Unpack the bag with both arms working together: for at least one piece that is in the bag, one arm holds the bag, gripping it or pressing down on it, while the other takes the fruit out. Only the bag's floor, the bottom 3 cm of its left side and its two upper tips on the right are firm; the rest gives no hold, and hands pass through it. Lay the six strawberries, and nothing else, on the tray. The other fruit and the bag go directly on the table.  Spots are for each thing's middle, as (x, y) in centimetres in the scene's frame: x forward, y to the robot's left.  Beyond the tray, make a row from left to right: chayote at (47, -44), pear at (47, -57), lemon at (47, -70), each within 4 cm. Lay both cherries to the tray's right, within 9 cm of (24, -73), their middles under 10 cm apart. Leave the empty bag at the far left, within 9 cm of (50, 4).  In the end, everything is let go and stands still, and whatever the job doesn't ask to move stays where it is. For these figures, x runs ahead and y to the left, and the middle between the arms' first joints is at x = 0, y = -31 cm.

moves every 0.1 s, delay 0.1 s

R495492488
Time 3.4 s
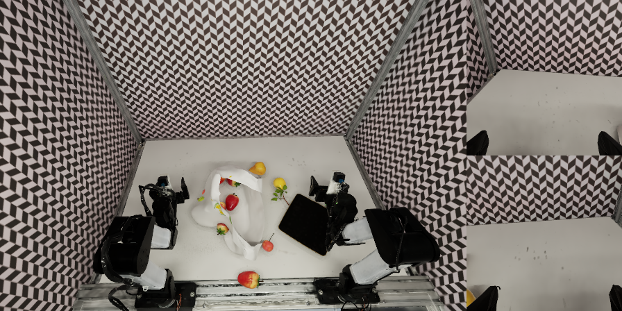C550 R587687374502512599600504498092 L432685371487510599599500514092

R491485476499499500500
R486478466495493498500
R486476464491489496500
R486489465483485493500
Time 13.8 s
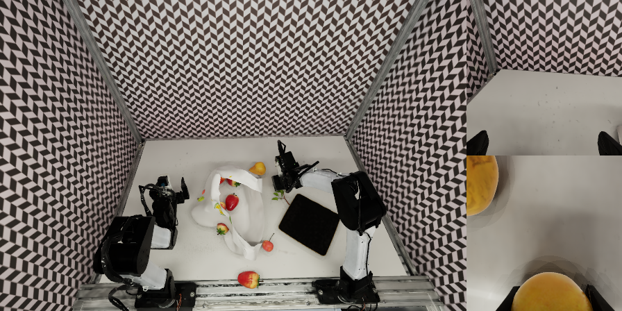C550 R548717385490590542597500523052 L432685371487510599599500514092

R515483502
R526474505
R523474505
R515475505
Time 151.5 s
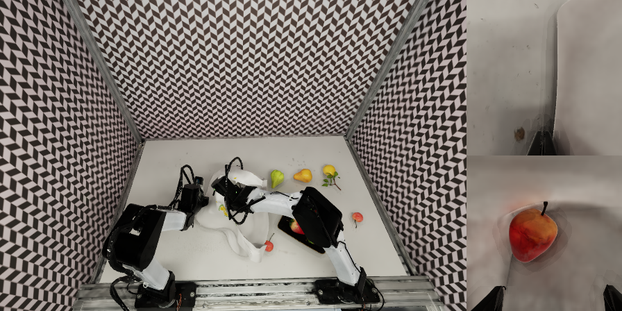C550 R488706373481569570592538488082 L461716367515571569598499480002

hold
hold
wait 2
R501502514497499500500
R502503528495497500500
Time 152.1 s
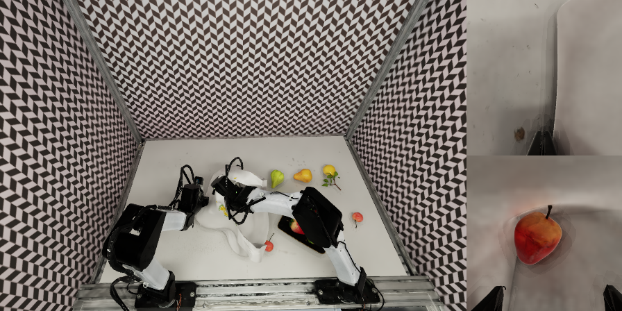C550 R487705374480568571591540488082 L461716367515571569598499480002

R499507538489497497500
R496513537483496492500
R490523523482496489500
R489535506482496485500
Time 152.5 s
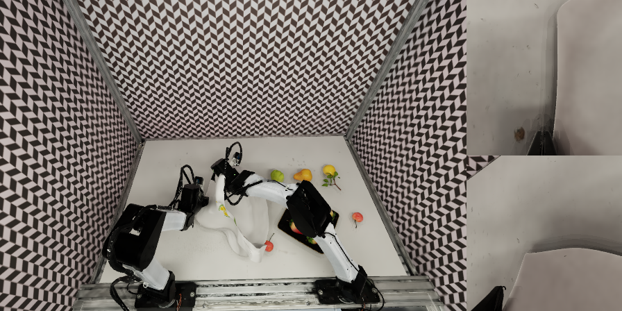C550 R485703391481570568590541483082 L461716367515571569598499480002

R496541491484496486500
R500540486487496488500
R504530484490496491500
R500516489493496495500
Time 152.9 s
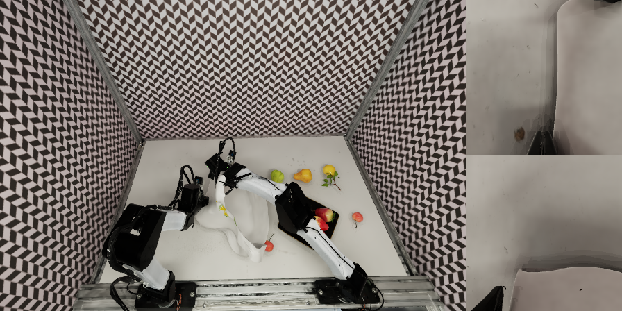C550 R482712394488578561593531479082 L461716367515571569598499480002

R497507491496496498500
R497503492497496498500
R498504492496497498500
R498504492496497498500
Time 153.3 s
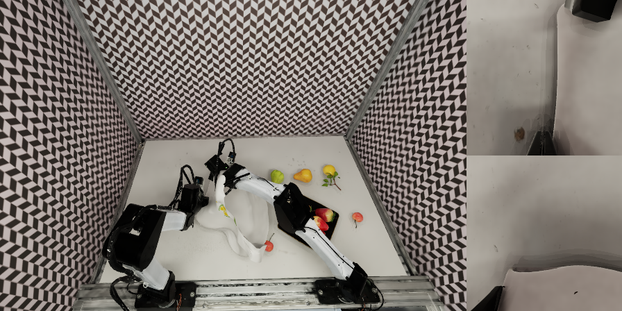C550 R482714394489580559593529479082 L461716367515571569598499480002

R498504492497496498500
R499506492497497498500
R499506493497497498460
R500505494498498499460
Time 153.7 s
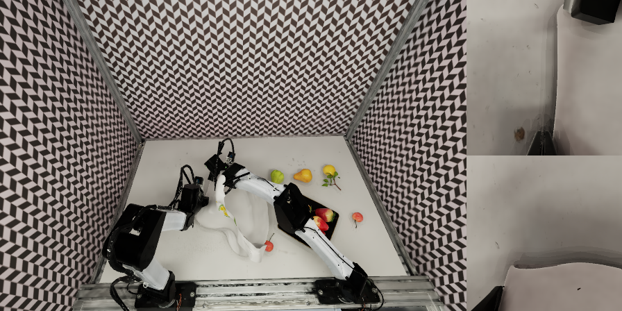C550 R482714394488580558594528480082 L461716367515571569598499480002

R501504497499499499460
R501503498499500499460
R502503498499500499460
R502503498499500500460
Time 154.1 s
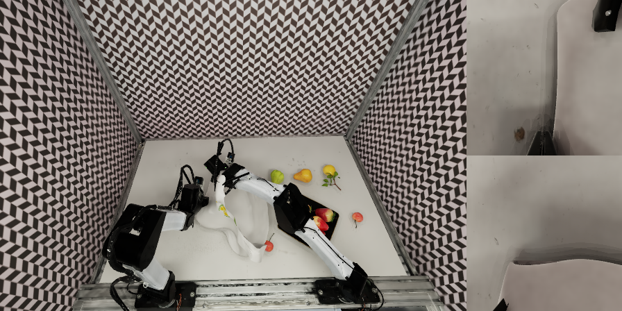C550 R482714393488581557594527481056 L461716367515571569598499480002

R502498497
R504494497
R512482501
R521471505498500499490
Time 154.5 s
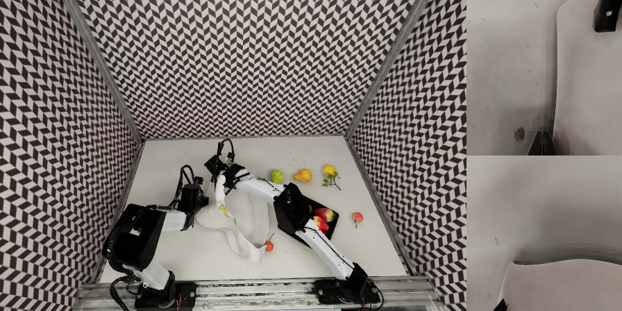C550 R482714393488581558594528481056 L461716367515571569598499480002

R520472504
R515472505
R509472508502502502490
R505472508503502503490
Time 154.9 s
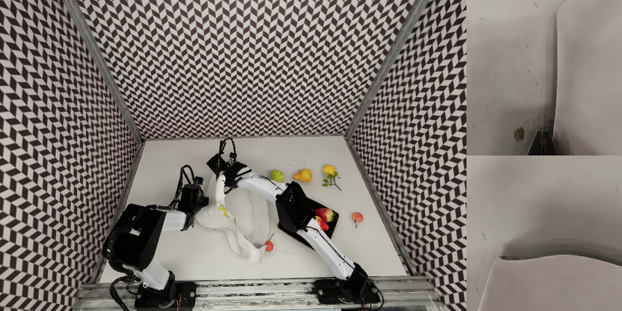C550 R485714391490584553595524482056 L461716367515571569598499480002

R504472508503502503490
R504471508503502503490
R502472509504502503490
R499473510505501504490
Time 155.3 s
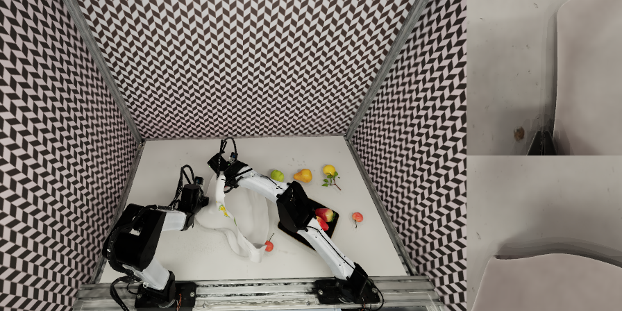C550 R487713391491585552596522481056 L461716367515571569598499480002

R497479508505501504490
R497489504503500502490
R497498503
R498504502
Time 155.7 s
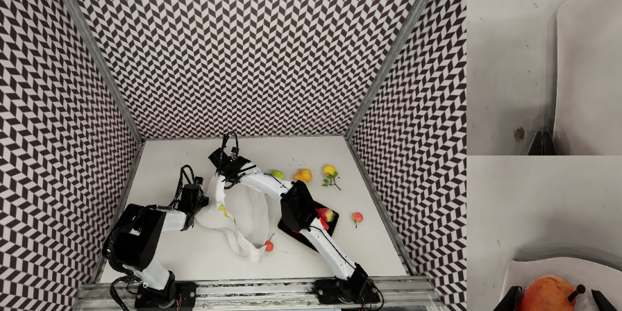C550 R487706393488583555595526481056 L461716367515571569598499480002

R498505501
R499507501
R499507500
R500507500
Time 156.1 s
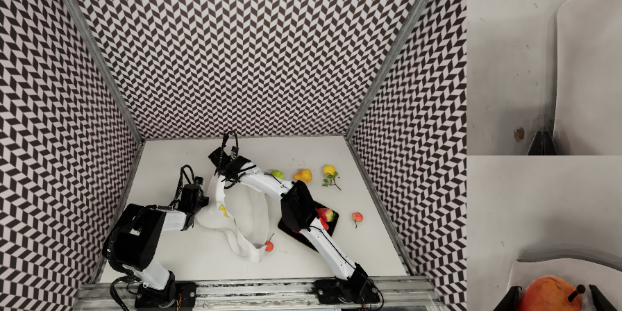C550 R486705393487582556594527481056 L461716367515571569598499480002

R500507500
R501507500
R501507500
R501507500
R501507500
R512498502
R524489505
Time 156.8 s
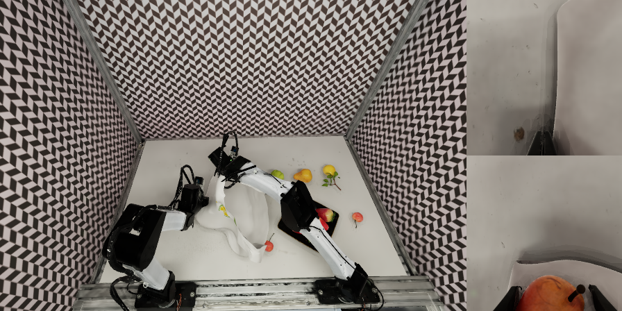C550 R486706394488582556594527481055 L461716367515571569598499480002

R536482506496502499490
R543468508495504500490
R542454508495504502490
R546452504494505500490
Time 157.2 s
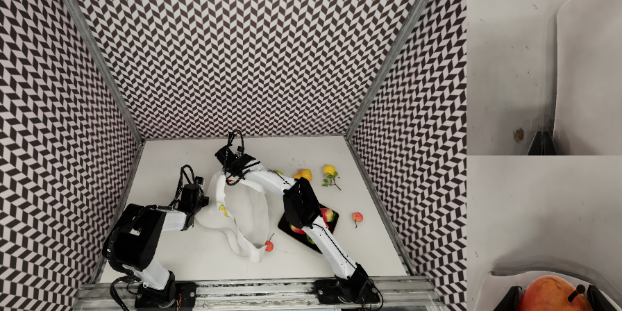C550 R495708396492585552595522478055 L461716367515571569598499480002

R549457501492505500490
R546463494491504500490
R544468486490503500490
R543471482490503500490
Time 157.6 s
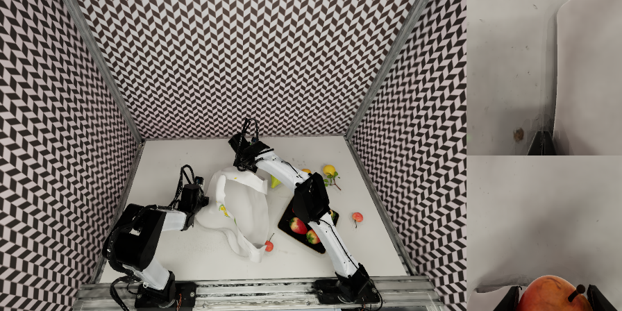C550 R510700400499588548593518469055 L461716367515571569598499480002

R544474480489503500490
R546479477489503499490
R546484475490504499490
R546487473491504499490
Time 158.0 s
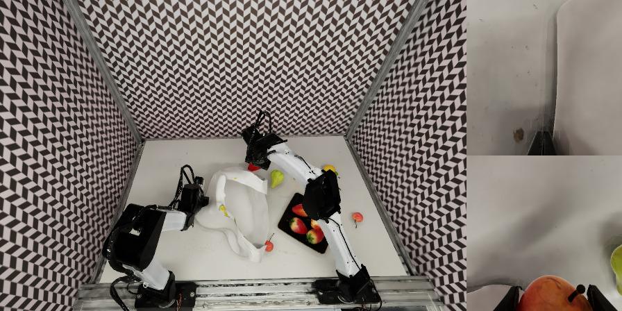C550 R524695399503591541592513463055 L461716367515571569598499480002

R543487471493504500490
R541487472496504500490
R540487473498504501490
R538488474501504502490
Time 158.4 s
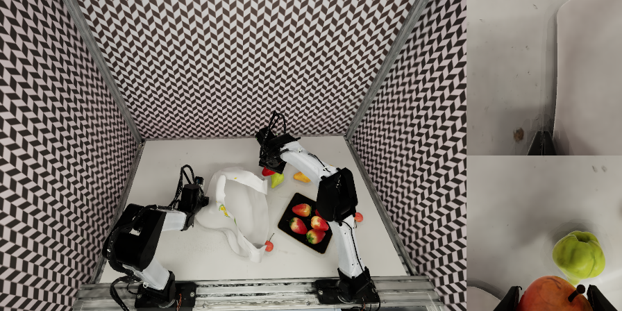C550 R539696392510594533590506457055 L461716367515571569598499480002

R537490474503504502490
R536492474504504502490
R533495475506503502490
R532497475507503502490
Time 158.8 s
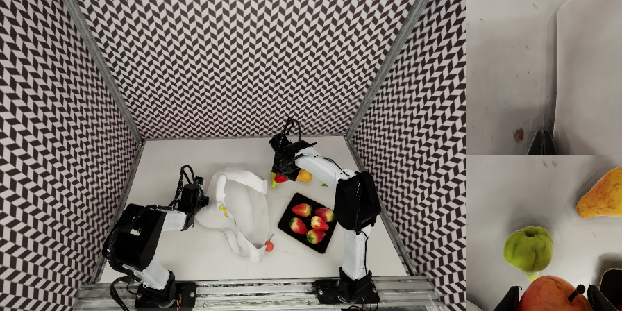C550 R552697383512594531588505452055 L461716367515571569598499480002

R532499474507504502490
R530504475508504501490
R528507476509504501490
R524510477508503501490
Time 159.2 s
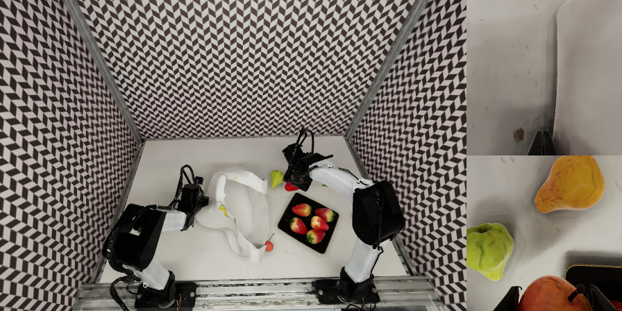C550 R563700374513593534586506449055 L461716367515571569598499480002

R517505485507502502490
R511505491507501502490
R507506494507501502490
R507508491505501502490
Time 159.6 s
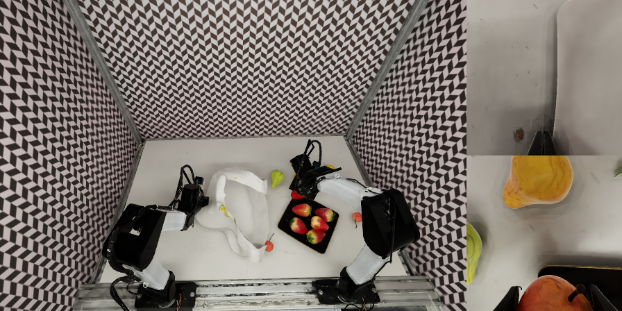C550 R568706369514592538585509448055 L461716367515571569598499480002

R507507492504501501490
R506503494504501501490
R504501495504501501490
R504501495503501501490
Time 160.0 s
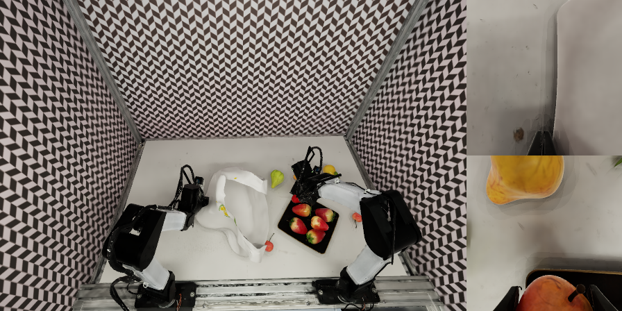C550 R569710367514591539585510448055 L461716367515571569598499480002

R503502495503501501490
R503503495
R504505494
R503504493501500501514
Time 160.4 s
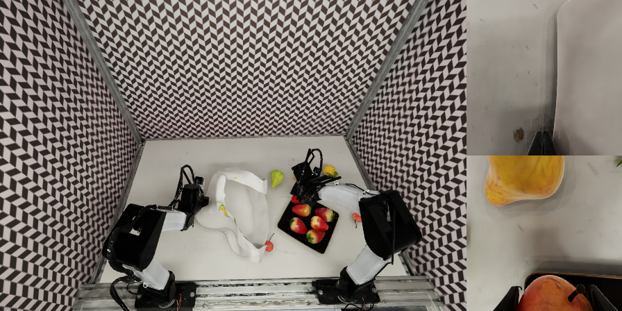C550 R569711368514590541584511448055 L461716367515571569598499480002

R503503493500500501510
R503503492499500501509
R503502492
R503502492
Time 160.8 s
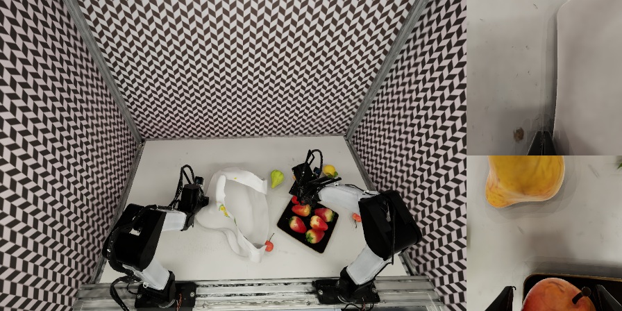C550 R570712368514589543584512448065 L461716367515571569598499480002

R503502491
R502501493
R500497496
R498495499
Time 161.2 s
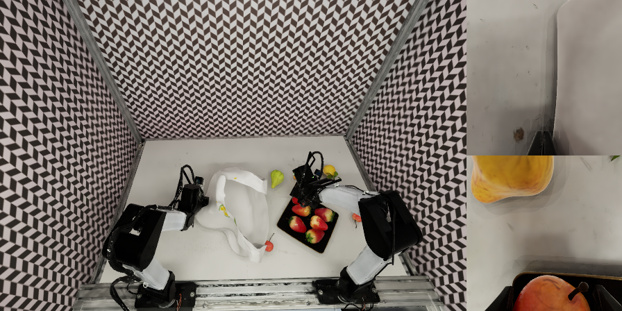C550 R571713366515590541584511447065 L461716367515571569598499480002

R498497499
R499501498
R500502498
R500502498
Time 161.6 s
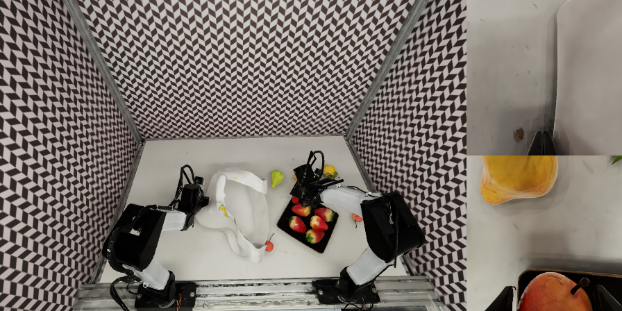C550 R570712367513590543584513448065 L461716367515571569598499480002

R500501498
R501501499
R501501499
hold
hold
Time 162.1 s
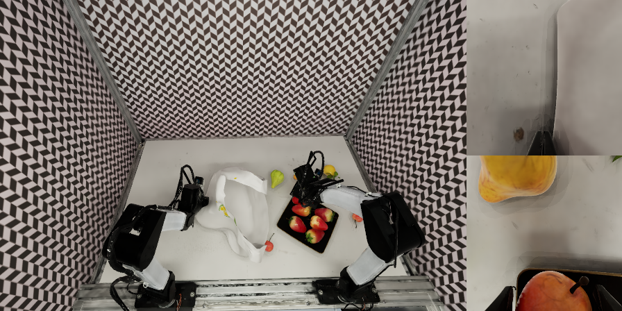C550 R570712366513590542584513448065 L461716367515571569598499480002

R498488493 L489492503500497500499
R495475486 L479483507500495501499
R488467478497497499500 L466479513501492500499
R483465474495494498500 L461481517501490500499
R480468471492493497500 L462483519502490498499
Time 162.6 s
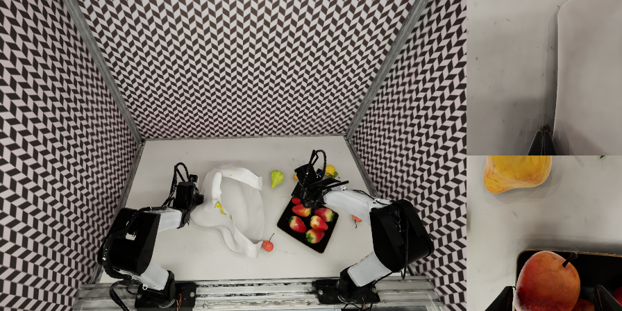C550 R569706362512591541586511450065 L453714368508572569599501487001

R478476468490492497500 L464484521502491497499
R477482464488492497500 L464485521503491497499
R475486462487491497500 L465486523504492497499
R476490466488492498500 L467488525505492496499
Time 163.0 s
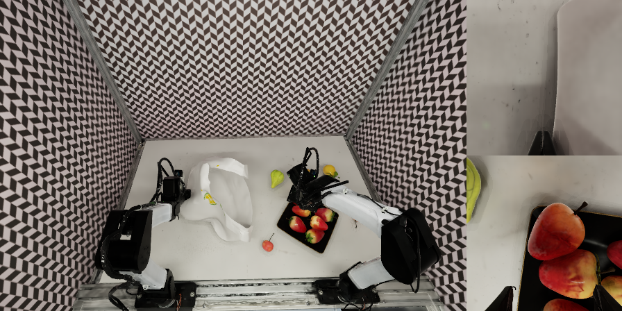C550 R562699352511594533591504459065 L438711372497574568600504500001

R478493470489493500500 L466489526505492496499
R479495474490494501500 L465489526505491496499
R478497475490494501500 L464489527506491496499
R476498476490493502500 L464490527506491496499
